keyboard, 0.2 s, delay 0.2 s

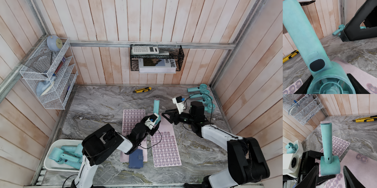R 160 728 470, -82 33 46, 57 49 66, 49. L 107 788 466, 62 14 77, 76 16 -63, 53. Camera 896, 2 76 64, 100 -3 0

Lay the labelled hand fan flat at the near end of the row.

R> a1 f2 w2 L> f1 x41
